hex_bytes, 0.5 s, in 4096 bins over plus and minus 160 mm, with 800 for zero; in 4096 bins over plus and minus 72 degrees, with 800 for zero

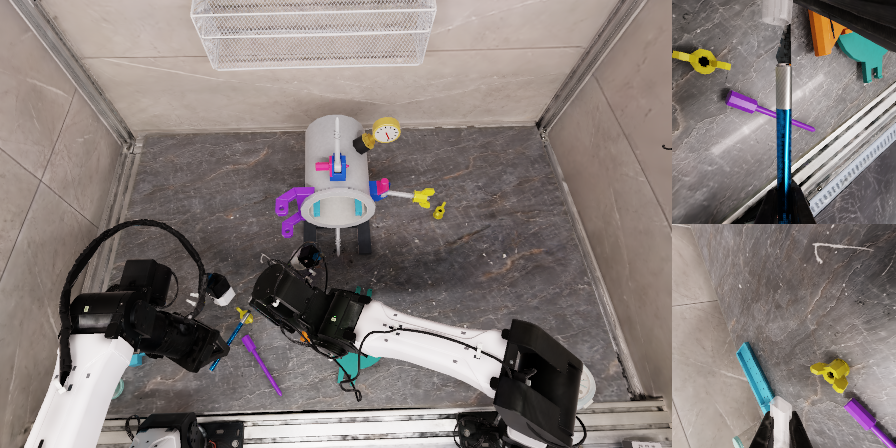R -143 703 209, -64 67 38, 58 74 -33, 10. L -203 700 109, 45 89 -3, 81 -42 -41, 7. Camera 838, 0 89 45, 100 0 0

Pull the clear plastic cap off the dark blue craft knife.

8037FD8047FB8027FEFFF7E08148047FA7FA7FDFFF
